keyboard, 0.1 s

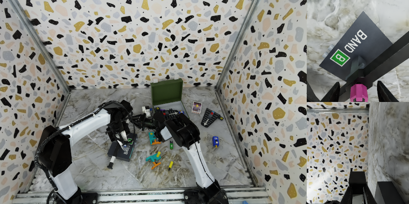R -134 786 522, -97 0 26, 0 100 0, 16. L -175 769 394, 1 100 1, -87 1 -48, 55. Camera 884, 0 77 64, 100 0 0

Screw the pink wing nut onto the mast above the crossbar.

R> x10 L> a1 k1 j1
